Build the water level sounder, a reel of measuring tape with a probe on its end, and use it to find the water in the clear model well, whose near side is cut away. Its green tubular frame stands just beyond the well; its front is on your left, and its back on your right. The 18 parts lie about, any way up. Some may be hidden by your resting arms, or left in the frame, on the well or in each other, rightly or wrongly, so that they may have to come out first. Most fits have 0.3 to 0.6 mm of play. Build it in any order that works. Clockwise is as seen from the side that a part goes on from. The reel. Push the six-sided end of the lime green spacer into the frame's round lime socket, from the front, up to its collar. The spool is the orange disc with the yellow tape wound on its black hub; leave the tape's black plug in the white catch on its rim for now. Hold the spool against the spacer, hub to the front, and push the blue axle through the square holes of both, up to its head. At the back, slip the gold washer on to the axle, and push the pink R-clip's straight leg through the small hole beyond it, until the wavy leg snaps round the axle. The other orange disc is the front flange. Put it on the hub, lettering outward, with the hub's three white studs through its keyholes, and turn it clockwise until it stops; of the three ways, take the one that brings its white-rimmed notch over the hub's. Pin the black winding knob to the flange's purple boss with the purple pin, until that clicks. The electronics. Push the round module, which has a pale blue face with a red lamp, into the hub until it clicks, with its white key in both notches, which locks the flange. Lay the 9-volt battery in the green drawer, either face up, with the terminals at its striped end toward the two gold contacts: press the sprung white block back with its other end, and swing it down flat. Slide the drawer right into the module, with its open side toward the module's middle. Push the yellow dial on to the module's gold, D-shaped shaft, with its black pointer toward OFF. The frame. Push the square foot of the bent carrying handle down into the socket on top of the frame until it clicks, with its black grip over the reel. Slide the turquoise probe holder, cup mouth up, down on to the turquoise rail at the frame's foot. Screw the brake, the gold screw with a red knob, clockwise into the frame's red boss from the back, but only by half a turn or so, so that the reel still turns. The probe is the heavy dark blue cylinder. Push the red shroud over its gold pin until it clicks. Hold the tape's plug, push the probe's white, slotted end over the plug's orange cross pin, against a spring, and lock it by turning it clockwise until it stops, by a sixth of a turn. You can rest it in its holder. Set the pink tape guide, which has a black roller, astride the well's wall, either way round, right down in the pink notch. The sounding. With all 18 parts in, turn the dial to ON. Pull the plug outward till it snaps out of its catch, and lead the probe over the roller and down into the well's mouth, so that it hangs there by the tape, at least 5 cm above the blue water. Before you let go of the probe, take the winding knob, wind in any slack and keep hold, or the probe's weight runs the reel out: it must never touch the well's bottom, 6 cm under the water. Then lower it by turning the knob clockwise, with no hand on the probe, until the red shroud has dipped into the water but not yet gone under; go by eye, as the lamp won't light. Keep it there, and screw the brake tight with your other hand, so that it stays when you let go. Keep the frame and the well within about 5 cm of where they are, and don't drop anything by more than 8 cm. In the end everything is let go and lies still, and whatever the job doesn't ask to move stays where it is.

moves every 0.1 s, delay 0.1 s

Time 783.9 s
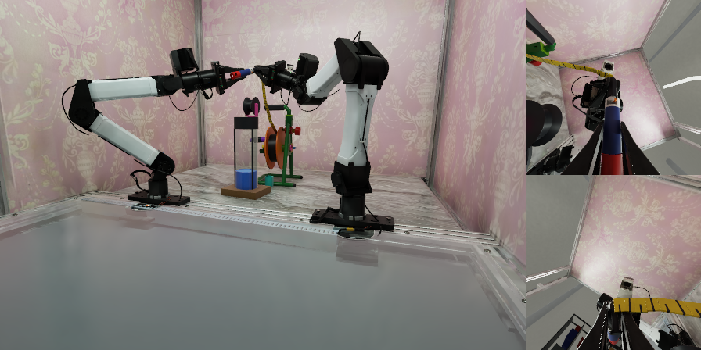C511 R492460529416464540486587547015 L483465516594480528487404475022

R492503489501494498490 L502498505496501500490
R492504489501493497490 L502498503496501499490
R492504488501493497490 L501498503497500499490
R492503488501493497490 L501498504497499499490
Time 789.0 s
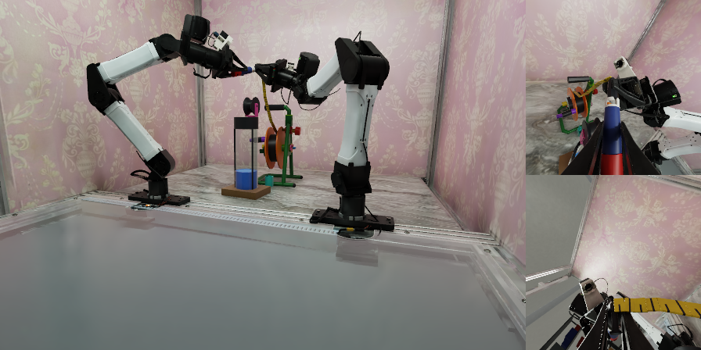C511 R492459528416463539485586549015 L485463517583521552555460427022

R501504504 L499508502502500504490
R500504504 L500509502501500504490
R500504503 L500508501501500504490
R501503503 L500508501501500503490
R501502502 L500506500501500503490
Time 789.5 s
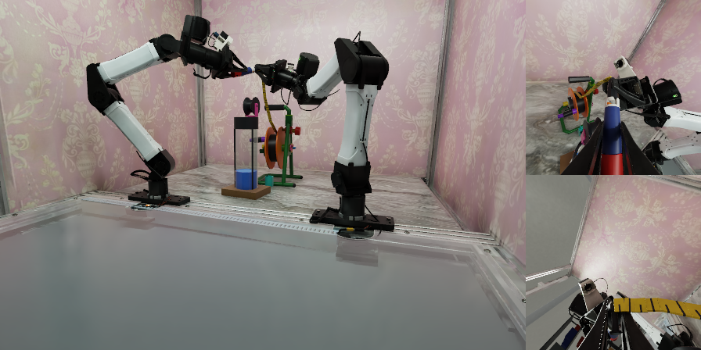C511 R492460528416464539485586548015 L484464517583521552556461427022

R501501502 L500505500
R501501502 L500504501
R501501502 L498503500
R501501502 L498503500
R501501502 L499503500
R501500502 L499504500
R501501502 L499503500
R501501502 L499503500
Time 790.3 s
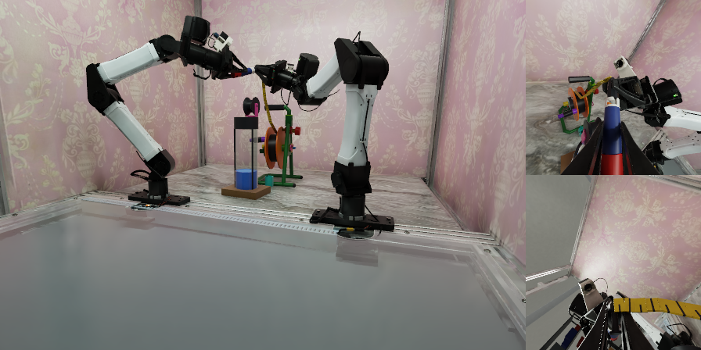C511 R492460528416464539485586548015 L484464517583521552556461427022

R501500502 L499503500
R501500502 L499502500
R501500502 L499502500
R501500502 L499502500
R503499504499502500490 L498502498500500502490
R505498506499503501490 L497501496501501503490
R505498505499503501490 L497501496
R505498505 L497500497
R505498504 L498500498
R505497505 L498500498
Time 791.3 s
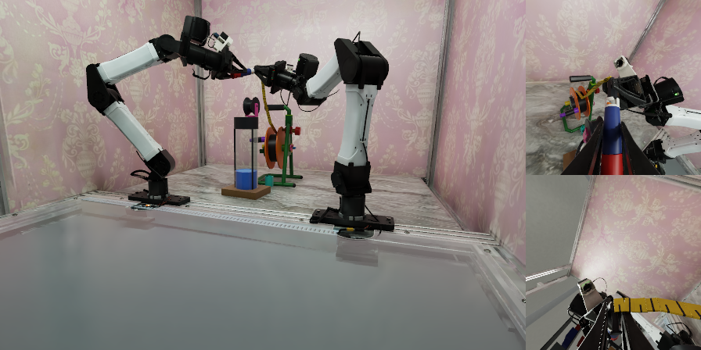C511 R492461528415464539486587548015 L484465517582522552557463427022

R505497505 L498500498
R506497505 L498499498
R506496504 L499499498
R504496503 L499499498
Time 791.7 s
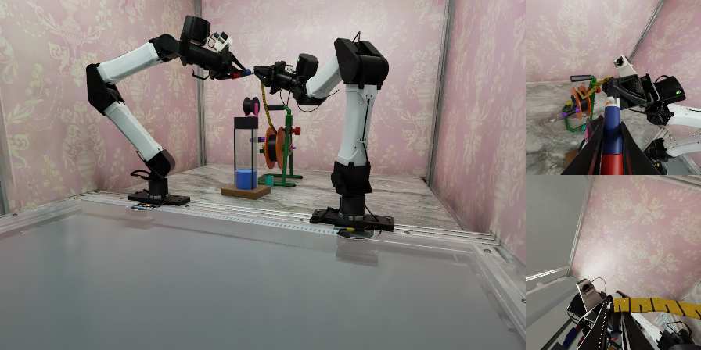C511 R491461528415465539486587547015 L484465517582523553557464426022

R504496503
R504496503
R504496503
R504496503
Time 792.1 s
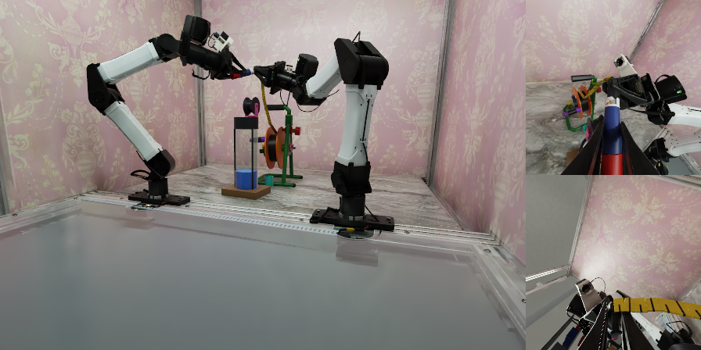C511 R491461528415465539486587547015 L484465517581524553558465426022

R504496502
R504496502
R504496502
R503496502
R503496502
R503496502
R503496502
R503496502
R503496502
R503496502
R503496502
R503496501
R502496501
R502496501
R502496501
R502497501
R502497501
R502497501
R502497501
R502497501
R502497501
R502497501
R501497501
R501497501
R501498501
R501498500
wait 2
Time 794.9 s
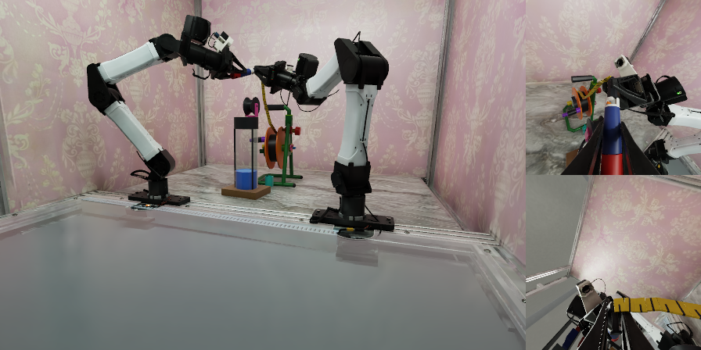C511 R492461529415465540486587547015 L484465517581523553558465427022

R502498501 L499501498498501500490
R504498503501502501490 L497501497496502500490
R503498502 L497501497497502500490
R502498501 L497501497497502500490
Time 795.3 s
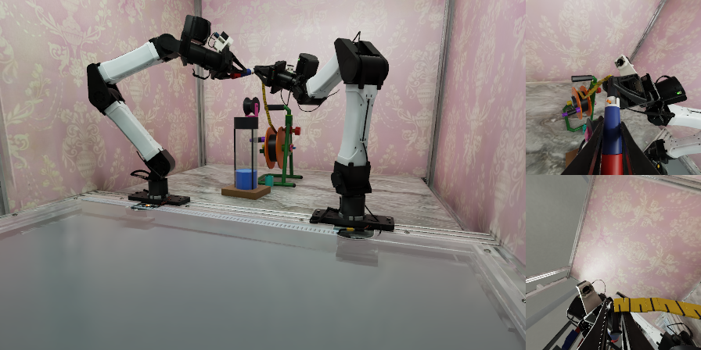C511 R492461529416465541486587547015 L484465517581523553558464427022

R502498501 L497501497497501500490
R502498501 L497501497497501500490
R502498501 L497501498497501500490
R503498501 L498500498497502500490
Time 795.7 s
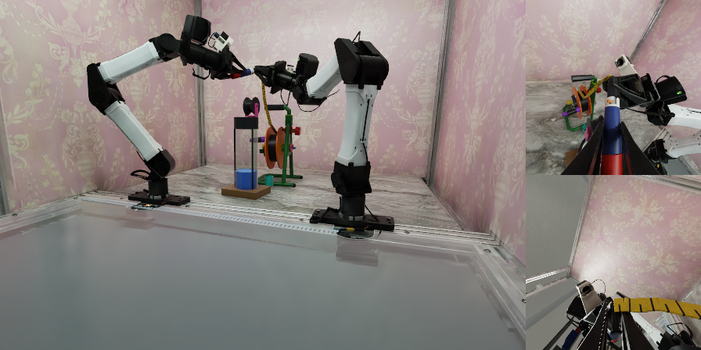C511 R492461529416465541486587546015 L484465517581524553558464427022

R503498501 L498500497497502500490
R503498501 L498500497
R503498501 L498500498
R503498501 L498500498
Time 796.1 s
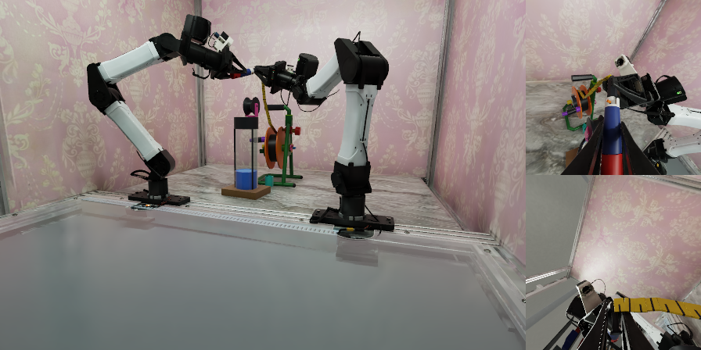C511 R492461529416465541486587546015 L484465517581524553558464427022

R503498501 L498500497
R503498501 L498500497
R503498501 L498501498
R503498501 L498500498
R503498501 L498500497
R501499500501501500490 L500500499499501500490
R499500500500500500490 L501500500500500501490
L501500500500500501524
L501500500500500500524
L501499500500500500521
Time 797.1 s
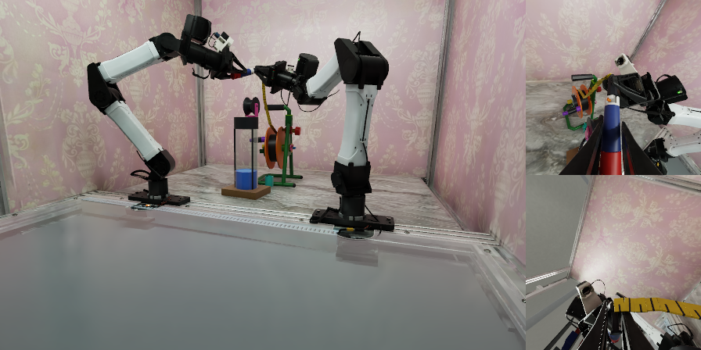C511 R494460531418464544486588546015 L484466516581526552558465427034

R487503487502492497490 L502493503500498496500
R481505482502489496490 L502490503500498495500
R482505482502489496490 L502490503500498495500
R485505484502490496490 L502490503500498495500
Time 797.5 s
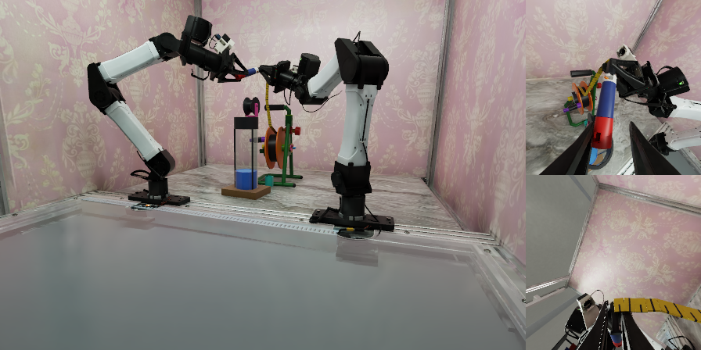C511 R495459533421462549487588546015 L484467516581528551558466426045

R490505488502492496490 L501491503500498495500
R494504491502494497490 L500492503500498496500
R496503493501495498490 L500495503
R498502496501497498490 L500498502
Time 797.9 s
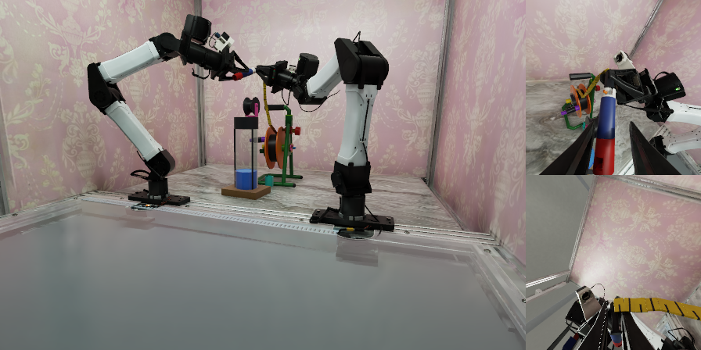C511 R493460531418464544486588546015 L484465516582525552557464426045

R499502498
hold
hold
R502500501
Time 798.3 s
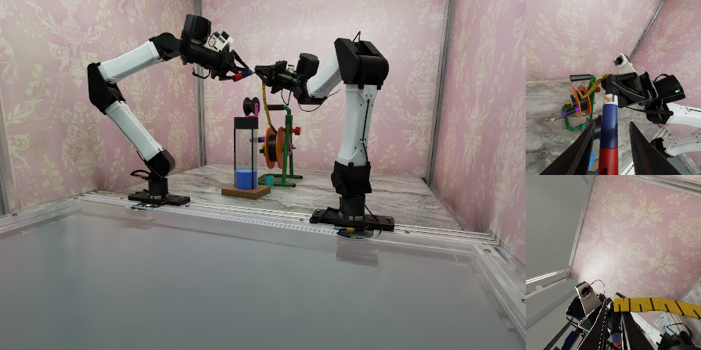C511 R493461530416465541486588546015 L484465516582524552558464427045

R502500502
R501501501
hold
L492495495
L484489490
L475474493497499499500
L468463500494497497500
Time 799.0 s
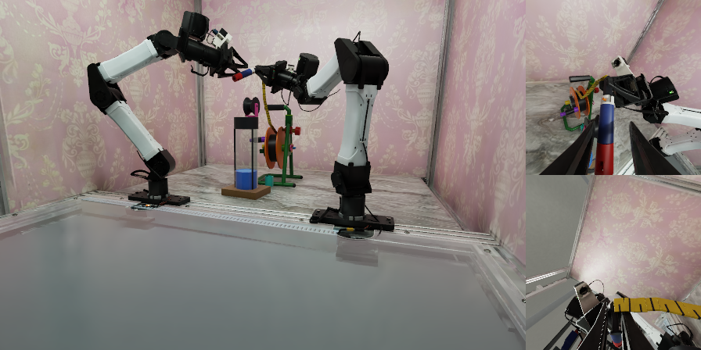C511 R493460530416465541486587546015 L483461514583523551556462426045

L467463515492495497500
L470473523491496498500
L486501528490500505500
L501519523489508509500
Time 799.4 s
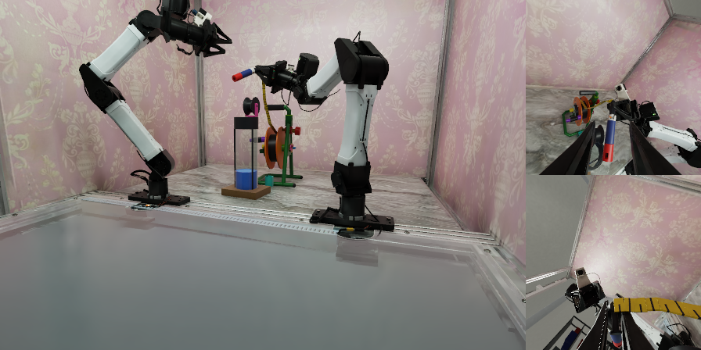C511 R493460530416465541486587547015 L469442522579514560558450435045

L517537516489516513500
L525544510490521513500
L527543503491523512500
L526544504492522510487
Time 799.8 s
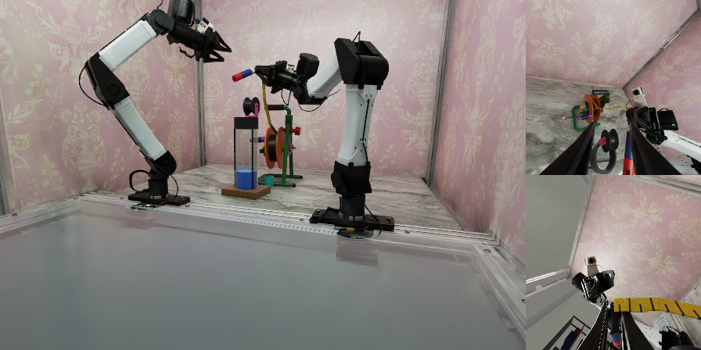C511 R493461530416465541486587547015 L469449533577527558562449441045

L523542508493519508487
L521543513493518507493
L519532510496515505500
L517528511497515503500
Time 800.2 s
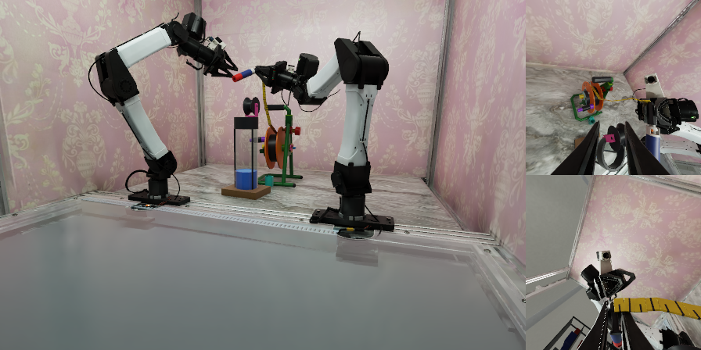C511 R493461530416465542486588546015 L475463540580540545560449439033

L515528512497514501500
L514533519496514501500
L513530515496512501500
L513530514496513500500
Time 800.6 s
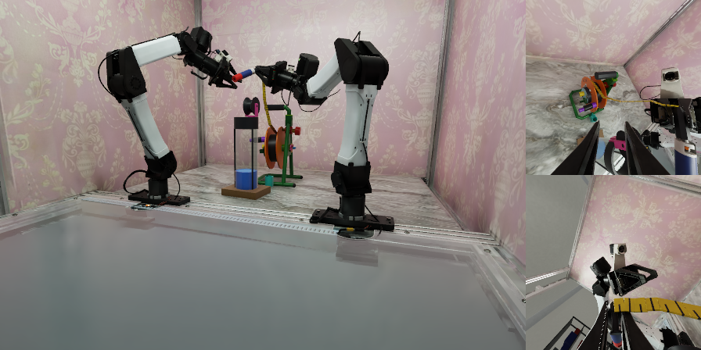C511 R493461530416465542486588546015 L478473546581546536557447438033

L511530514496513499500
L510534519495513499500
L510530515495512499500
L510531513495512498500
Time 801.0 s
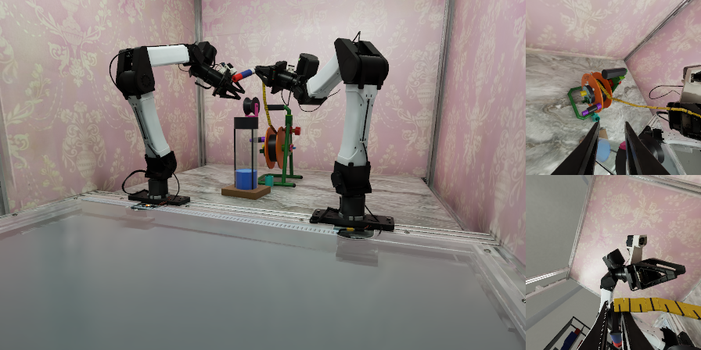C511 R493461530416465542486588546015 L480484555583549526554443438033

L508531513495512497500
L507536516494512496500
L506532513494511497500
L506533511494511496500
